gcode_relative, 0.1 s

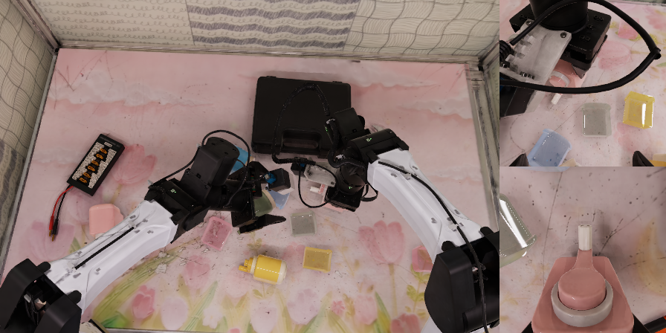R 341 -163 76, 2 1 -100, 96 -28 1, 55. L 295 -20 152, 13 -80 -59, -99 -16 0, 77. Camera 77 22 911, 35 1 -94, 5 -100 0

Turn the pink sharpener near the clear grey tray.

T1 G91 G1 X-0.5 Y-0.1 Z-2.0 A0.0 B0.2 C-0.1 S13.3
T2 G91 G1 X0.0 Y0.0 Z0.0 A0.0 B0.0 C0.0 S76.1
